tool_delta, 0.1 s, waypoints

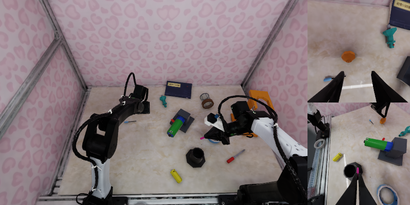R 248 704 368, -75 66 6, 21 15 96, 4. L -75 783 586, 9 85 52, 100 -10 -1, 62. Camera 871, 0 78 63, 100 0 0

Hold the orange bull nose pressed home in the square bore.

R501501500501499499496 L515479514518494488501
